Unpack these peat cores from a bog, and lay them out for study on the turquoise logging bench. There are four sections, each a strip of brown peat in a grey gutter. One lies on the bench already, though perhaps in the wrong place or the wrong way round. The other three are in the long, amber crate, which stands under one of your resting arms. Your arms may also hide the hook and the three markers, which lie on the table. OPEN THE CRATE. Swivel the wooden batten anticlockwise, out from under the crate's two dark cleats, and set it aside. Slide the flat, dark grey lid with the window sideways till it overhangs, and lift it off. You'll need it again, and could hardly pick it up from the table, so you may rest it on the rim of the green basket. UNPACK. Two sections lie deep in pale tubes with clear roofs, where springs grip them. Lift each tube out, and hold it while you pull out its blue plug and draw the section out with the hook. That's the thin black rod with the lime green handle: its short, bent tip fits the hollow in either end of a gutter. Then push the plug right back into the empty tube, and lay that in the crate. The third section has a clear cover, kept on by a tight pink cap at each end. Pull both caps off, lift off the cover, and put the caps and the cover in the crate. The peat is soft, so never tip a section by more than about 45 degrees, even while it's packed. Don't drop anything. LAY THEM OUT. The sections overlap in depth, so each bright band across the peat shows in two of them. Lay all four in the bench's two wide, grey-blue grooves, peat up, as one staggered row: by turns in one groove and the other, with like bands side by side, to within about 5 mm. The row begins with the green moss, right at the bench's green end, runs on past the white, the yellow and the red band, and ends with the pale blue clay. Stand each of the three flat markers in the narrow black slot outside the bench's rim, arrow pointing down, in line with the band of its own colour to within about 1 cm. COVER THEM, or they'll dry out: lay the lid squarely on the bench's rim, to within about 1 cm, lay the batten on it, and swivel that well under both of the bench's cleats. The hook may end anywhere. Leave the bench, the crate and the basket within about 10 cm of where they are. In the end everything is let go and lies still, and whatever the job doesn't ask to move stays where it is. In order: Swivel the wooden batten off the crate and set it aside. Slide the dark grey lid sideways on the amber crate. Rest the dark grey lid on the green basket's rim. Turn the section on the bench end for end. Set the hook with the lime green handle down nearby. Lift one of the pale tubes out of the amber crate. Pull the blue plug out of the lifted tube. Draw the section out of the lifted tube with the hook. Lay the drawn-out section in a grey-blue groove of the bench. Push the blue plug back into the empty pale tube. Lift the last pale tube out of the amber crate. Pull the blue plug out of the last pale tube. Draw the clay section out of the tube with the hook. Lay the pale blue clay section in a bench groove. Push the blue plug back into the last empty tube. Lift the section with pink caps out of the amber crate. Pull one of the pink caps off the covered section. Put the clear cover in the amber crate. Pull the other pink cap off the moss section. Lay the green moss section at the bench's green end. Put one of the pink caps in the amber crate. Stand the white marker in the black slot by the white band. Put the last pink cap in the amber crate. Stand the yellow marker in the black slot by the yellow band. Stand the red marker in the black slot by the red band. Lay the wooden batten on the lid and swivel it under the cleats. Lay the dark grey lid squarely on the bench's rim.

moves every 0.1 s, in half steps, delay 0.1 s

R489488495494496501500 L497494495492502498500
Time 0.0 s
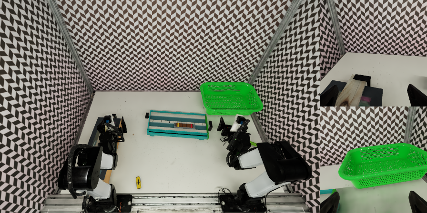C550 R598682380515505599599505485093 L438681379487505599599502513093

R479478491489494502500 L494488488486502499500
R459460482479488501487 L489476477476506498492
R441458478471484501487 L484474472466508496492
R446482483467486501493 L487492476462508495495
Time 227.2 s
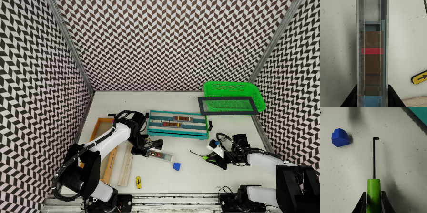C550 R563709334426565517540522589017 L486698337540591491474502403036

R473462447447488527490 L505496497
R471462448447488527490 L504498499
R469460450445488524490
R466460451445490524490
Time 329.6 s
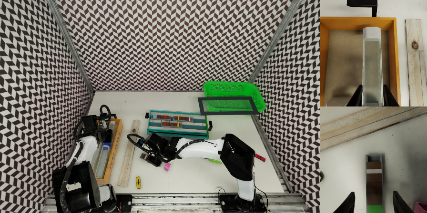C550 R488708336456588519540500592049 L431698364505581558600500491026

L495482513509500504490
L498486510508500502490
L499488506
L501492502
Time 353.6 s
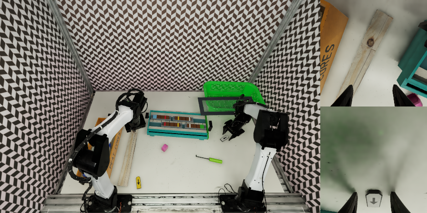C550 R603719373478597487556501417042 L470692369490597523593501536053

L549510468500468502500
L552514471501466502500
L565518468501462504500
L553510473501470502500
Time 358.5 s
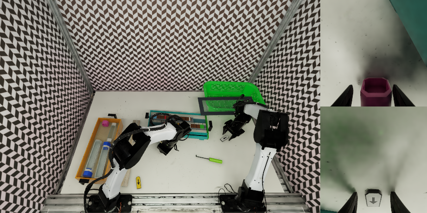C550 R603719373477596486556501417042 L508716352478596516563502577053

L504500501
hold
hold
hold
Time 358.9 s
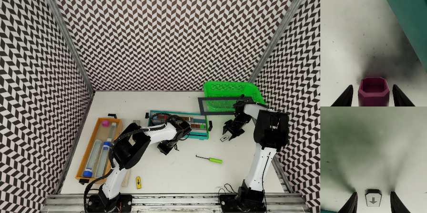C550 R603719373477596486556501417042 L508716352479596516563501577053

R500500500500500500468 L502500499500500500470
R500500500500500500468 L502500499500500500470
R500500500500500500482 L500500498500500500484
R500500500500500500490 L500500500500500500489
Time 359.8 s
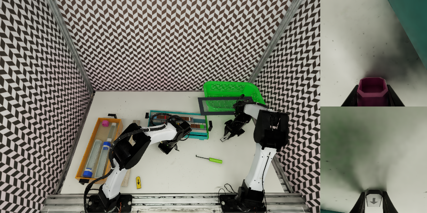C550 R602719372477596486556501417021 L509716352479596516564501577035

R494460492509492488490 L480454508500508500490
R484456480518486477490 L457434517500516498490
R475456467521480470490 L439416525503524497490
R470462472524478469490 L419414528503528497490
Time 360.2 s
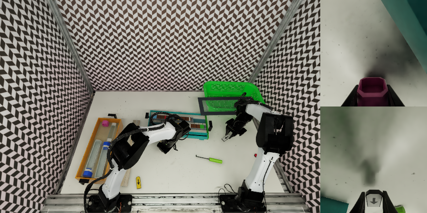C550 R601711369483598490559502419021 L506713352479596516567502574035

R476466490526480469490 L414424525502532499490
R483476502525486471490 L417436522500536502490
R494490507520492478490 L441454513500530502490
R490488506520492478490 L441456515500530500490
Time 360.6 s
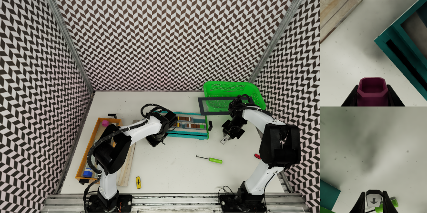C550 R595704363496600499569502427021 L493703357481596519574501567035

R486484507522490478490 L435458516500532500490
R477476503524486475490 L424452519502534499490
R484480508523490481490 L440456521505528497490
R485480511523492481490 L444458522505530497490
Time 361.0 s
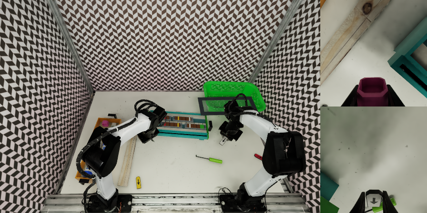C550 R592701361505600507574501433021 L481699359482596519582504558035

R483482510525492479490 L441462523503532497490
R474478506526488477490 L430462527503534497490
R481480512523492483490 L443464524505528495490
R482478516524492483490 L446464522507532496490
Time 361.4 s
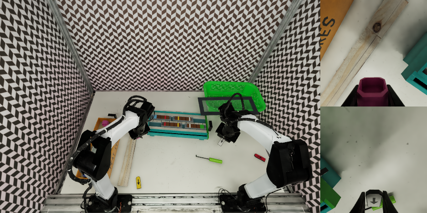C550 R587697359512598517579501439021 L470696362484597520587505549035

R480478514527492482490 L443466524505534495490
R471476510529488480490 L430464527507536496490
R478478513526492484490 L445468526507530496490
R479476518528494484490 L449468527509532496490
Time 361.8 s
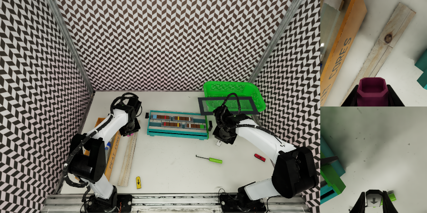C550 R583694357517595527583500445021 L458694364486597519592505539035

R477476519529494482490 L444468530509536496490
R467472517531490483490 L430466535512536494490
R475476519528494486490 L445464534514530495490
R477476519530496486490 L450464540515532495490
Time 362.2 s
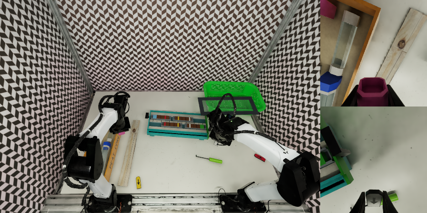C550 R578690356521590537587499451021 L447693366489598518596505528035

R473474520532494485490 L446462545515536495490
R463470518534490485490 L430464552517538496490
R472472522531494489490 L442470546515530497490
R472472522533496489490 L447484543513532499490
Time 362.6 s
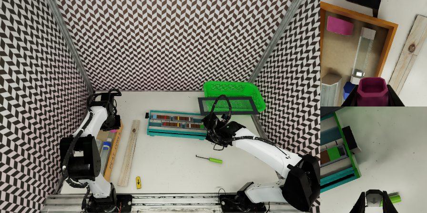C550 R574687355524585548591498458021 L436691369493598520598504517035

R470472524533494489490 L442492544513536499490
R458468521538490488490 L428494551513538497490
R468472523532494493490 L440490546515530497490
R459466525539492491490 L452504546515530499490
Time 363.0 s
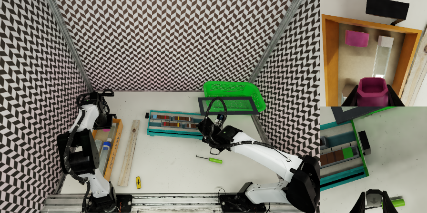C550 R569684355524578558593498464021 L425694371496598519600503505035

R449460527545488490490 L459520544516530500490
R432454529554482488490 L470536542515524499490
R426450534558480489490 L477544536515516499490
R426450544560482491490 L492540527515510499490
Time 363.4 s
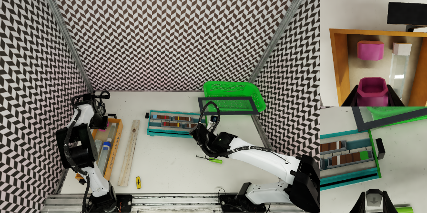C550 R561681356522566572596497474021 L419700374499598520600502495035

R423450550561480494490 L498536524515508497490
R423460558563480494490 L498516526515506497490
R424470560561480496490 L498500528515504499490
R441470550548488499490 L496496526515504499490
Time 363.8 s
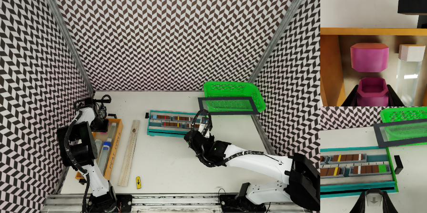C550 R551679360514546588599496486021 L419706374500598521600502492035

R453478536538492505490 L497496522513504499490
R463484526531496509490 L498496518511504498490
R474506516523498507490 L498496518511502498490
R478512513519500507490 L498496518511502498490
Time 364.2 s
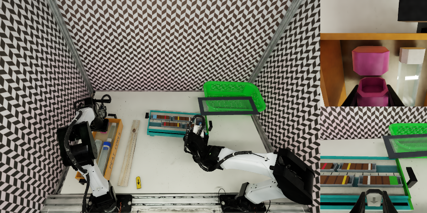C550 R546680365509534594600496492021 L419706375500598522600502491035

R481506510517500508490 L498496518511502498490
R482502508515502508490 L498496518510502500490
R484502507513502507490 L500496518510502500490
R486506505511502507490 L500496518510500500490
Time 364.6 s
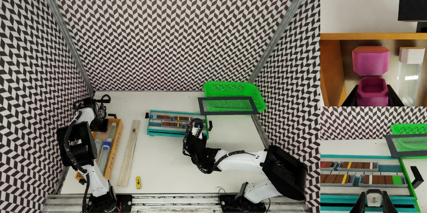C550 R545684366508531595600496493021 L419706375501598522600501491035

R491510504509502506490 L498496518510500500490
R491510504509502506490 L498496518510500500490
R491504504509502506490 L498496518510500500490
R491500504507502504490 L498494518510500500490
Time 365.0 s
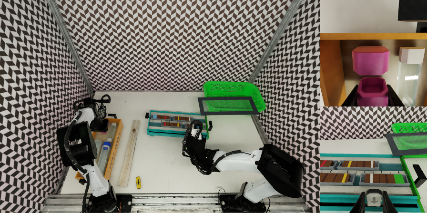C550 R545686366508530595600497493021 L419706375501597522600501491035

R491496504507502504490 L498496518510500500490
R491496504507502504490 L500496518508500500490
R491496504507502504490 L500496518508500500490
R491496504507502504490 L498496518508500500490
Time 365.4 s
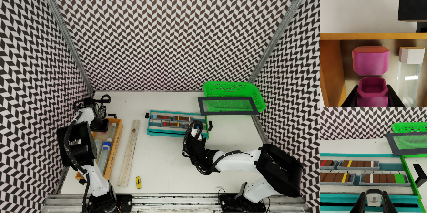C550 R545686366508530595600497493021 L419706375501597522600501491035

R491496504507502504490 L498494518510500500490
R493492503505502503490 L498494518510500500490
R497492503 L498496518508500500490
R500494502 L498496518508500500490
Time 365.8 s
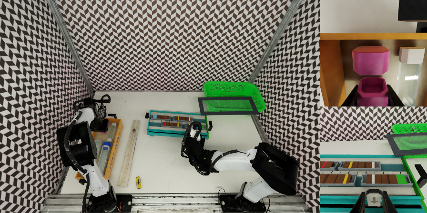C550 R544686366509528596600498492021 L419706375501597522600501491035

R498496501 L498494518510500500490
L500494518510500500490
L500496518508500500490
L498496518508500500490
L498494518508500500514
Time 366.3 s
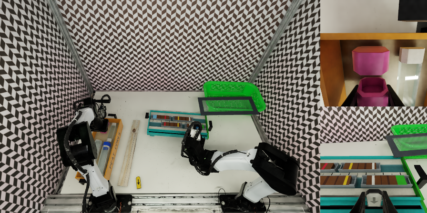C550 R544686366509527596600499491021 L419706375501597522600501491035

L498496518508500500510
L498496516508500500506
L501498506
hold
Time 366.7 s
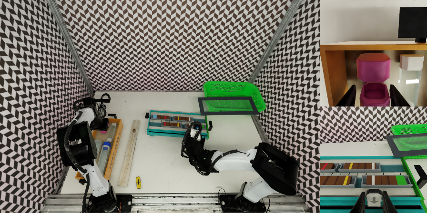C550 R544686366509527596600499491021 L418706378500596527600502491044

L503500495
L501500494
R499506498502498500490 L501492494
R497508495 L501482494
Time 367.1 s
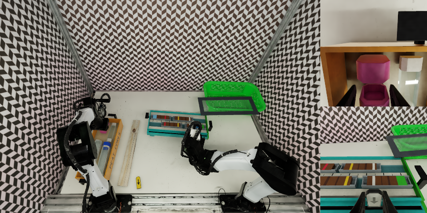C550 R544685366509527596600499491021 L418706378501596527600502491044

R497508495 L501470494
R501506496 L500454498
R505504497 L497430503
R507504497 L496412507
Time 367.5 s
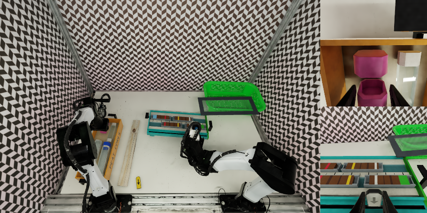C550 R543686366508526596600499492021 L419704377501597524600501491044

R507506497 L508420494501498502500
R507506497 L518434477
R505504497 L534446450493494503500
L548450437489492504500
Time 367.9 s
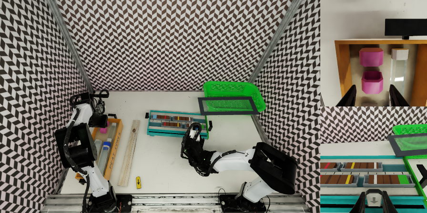C550 R543686366507526596600499492021 L420696376501597524600501491044

L538464443489492504500
L538476435487490503500
L537482429485488503500
L546484418483486504500
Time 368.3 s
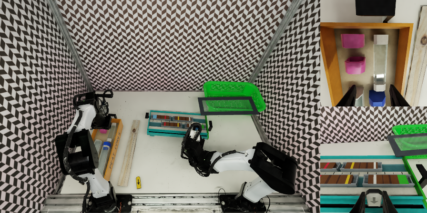C550 R543686366508526596600499492021 L427693369502598519600500492044

L552482418485488505500
L550484417485486505500
L546488416482484506500
L546494418482484506500
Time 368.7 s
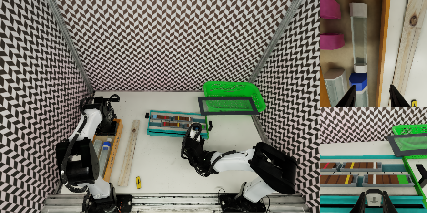C550 R543686366508526596600499492021 L437692358502599512600499495044

L546496416482484506500
L544498416482484506500
L544498416483484504500
L544502418483482504500
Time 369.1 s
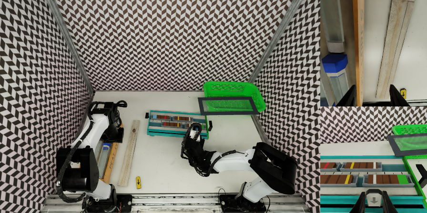C550 R543686366508526596600499492021 L447693347502600503600498498044

L544504418483482504500
L546506418483482504500
L546508418483482504500
L545508420483482502500
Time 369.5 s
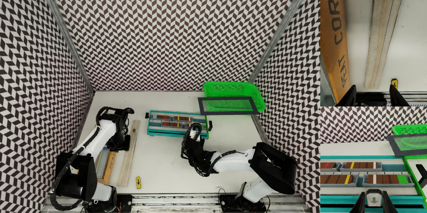C550 R543686366508526596600499492021 L455696336501600494600499502044

L545512420483482502500
L547516421484482500500
L547518423484482500500
L543520430484482500500
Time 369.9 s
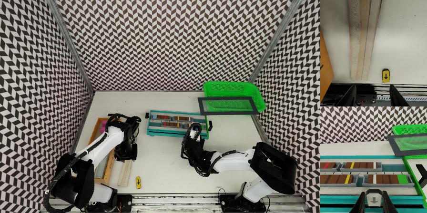C550 R543686366508526596600499492021 L464700324501599485600500506044

L538520443488482499500
L533520454490482500500
L527518463492484500500
L521514470494486501500
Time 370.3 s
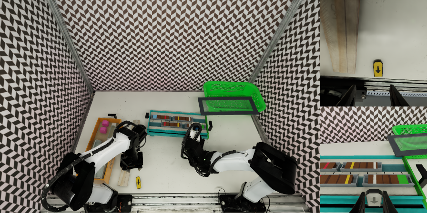C550 R543686366508526596600499492021 L471704315503597477599500511044

L513508480496490501500
L506510485498492501500
L500512490497494503500
L499516487497496503500
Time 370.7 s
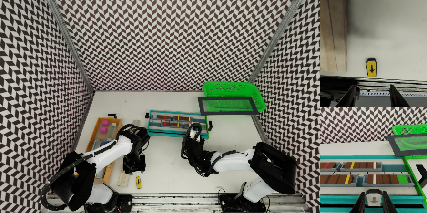C550 R543686366508526596600499492021 L474706313505597476599498514044

L498516489
L500516490
L500514490
L498512491
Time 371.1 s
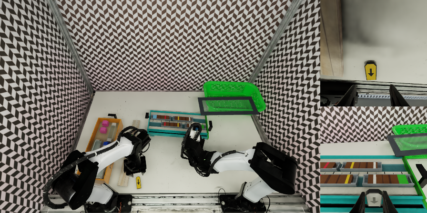C550 R543686366508526596600499492021 L474709312505597475599498515044

L496506493
L495502495
L495498495
L494498492497498505500
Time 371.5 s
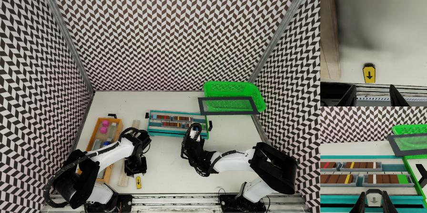C550 R543686366508526596600499492021 L475711312506597476599498515044

L494498492497498505500
L494498492497498505500
L494496492
L494496492
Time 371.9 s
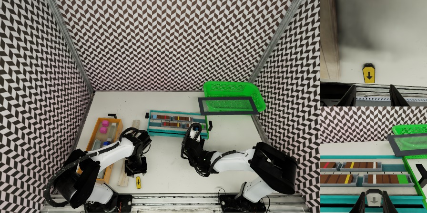C550 R543686366508526596600499492021 L475711312505597476599499516044

L493496494
L495498497
L496498499
hold
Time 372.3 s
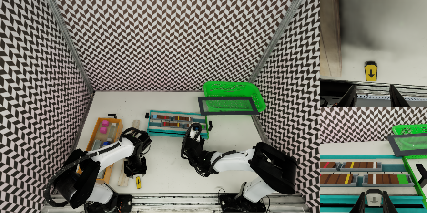C550 R543686366508526596600499492021 L474710311504596474599500517044

hold
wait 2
R500504500 L500510500
R500508500 L497520495
R500514500 L497536493
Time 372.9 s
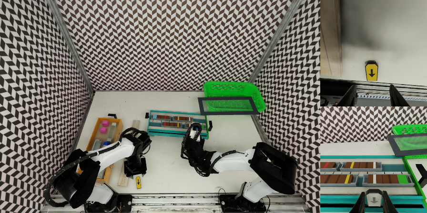C550 R543686366508526596600499492021 L474711310504596474599501517044

R500514502 L499544496
R498514501 L504542501
R497510503 L507538506
R497508503 L506534508
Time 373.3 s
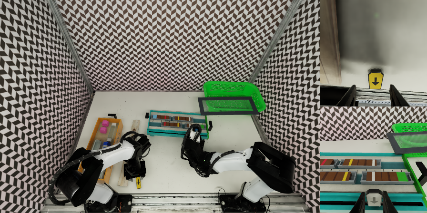C550 R544689365508527596600498492021 L473716309503596473599501517044

R495506503 L504526507
R497506503 L505518505
R497504503 L503512505
R497506503 L501510502
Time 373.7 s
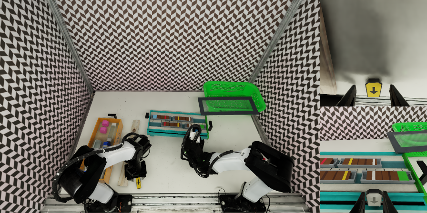C550 R544689365508527596600498492021 L474718309504596474599500517044

R497508503 L500508500
R497508503 L500508500
R498508501 L500508500
R498508501 L500506500
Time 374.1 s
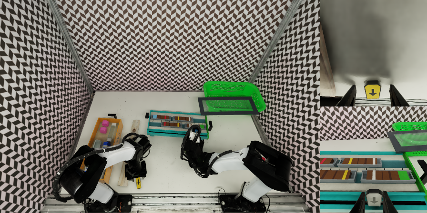C550 R544690365508526596600498492021 L474719310504597474599500517044

R497510503
R495512503
R495514503
R495516503
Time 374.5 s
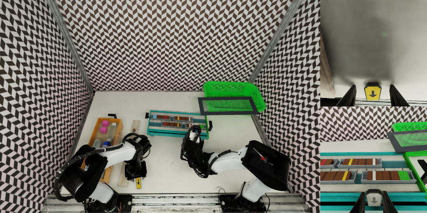C550 R544690366508525596600500491021 L474719310504597474599500517044

R493520503
R493518503
R494518501
R494516501
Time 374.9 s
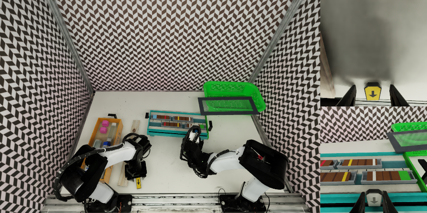C550 R543691366509524597600500490021 L474719310504597474599500517044

R494514501
R494514501
R494514501
R496512501
R496510501
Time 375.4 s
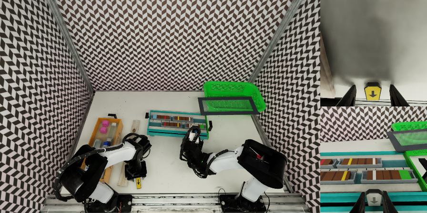C550 R543692366509524597600500490021 L474719310504597474599500517044

R496508499
R498506500
R498504500
R498504500
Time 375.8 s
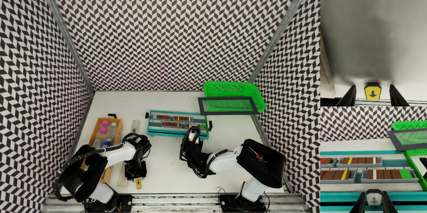C550 R543692366509525596600500491021 L474719310504597474599500517044

hold
hold
hold
hold
R500502500500500498516 L500500500500502498465
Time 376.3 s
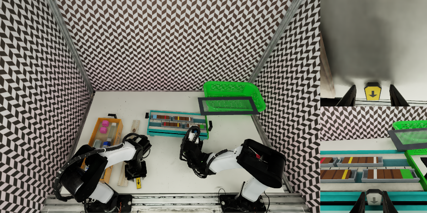C550 R543692366508525596600500491021 L474719310504597474599500517044

R500502500500500498516 L500500500500502498465
R500500500500500500512 L500502500500502498482
R504490501 L500502500500500500490
R504486501505504503500 L500502500500500500490
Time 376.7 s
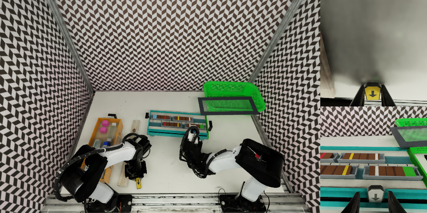C550 R542694366507528596600498494036 L474719309504596474599500517021

R504486501505504503500 L500502500500500500490
R503484497505504503500 L500486500
R504480493505504503500 L500472500
R502478484505504503500 L506460508508502500490
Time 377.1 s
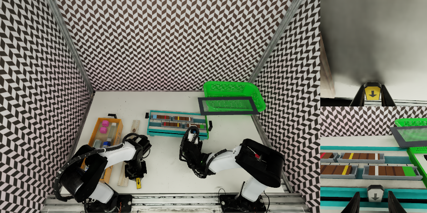C550 R542694366507527596600498494036 L474719309504596474599500517021

R503474480503504503500 L513450515514504501490
R505472470 L529436534528506502490
R506470464 L539426546539504507490
R508478473501506502500 L526440537531500507490
